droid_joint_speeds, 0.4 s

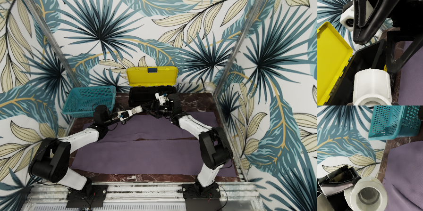R joints 23 99 66 15 -50 58, 387 -3 239, 27 94 -20, 23 -27 -94, 73. L joints -17 89 45 36 42 45, 379 68 229, 50 -86 -11, -71 -33 -63, 34. Camera -120 -61 891, 63 -2 -77, -1 -100 1

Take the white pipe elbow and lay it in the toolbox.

[0.08, 0.10, 0.10, -0.01, 0.10, 0.03, 0.20, 0.00, 0.01, -0.01, 0.01, 0.00, 0.00, 0.70]
